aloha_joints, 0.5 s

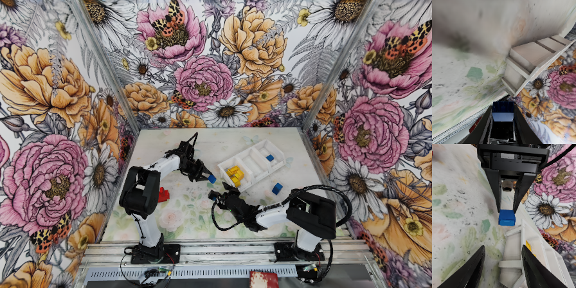R joints 65 99 32 42 35 -30, 258 21 86, 84 43 -34, 53 -51 68, 57. L joints -16 105 69 -38 47 -54, 327 85 91, -1 -75 -66, 53 -56 63, 31. Camera -136 54 887, 65 -1 -76, -2 -100 0
[-0.273, 1.840, 1.206, -0.665, 0.816, -0.938, 0.33, 1.139, 1.736, 0.561, 0.738, 0.614, -0.527, 0.61]

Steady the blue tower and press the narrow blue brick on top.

[-0.278, 1.824, 1.207, -0.656, 0.817, -0.937, 0.21, 1.135, 1.758, 0.593, 0.837, 0.587, -0.565, 0.61]
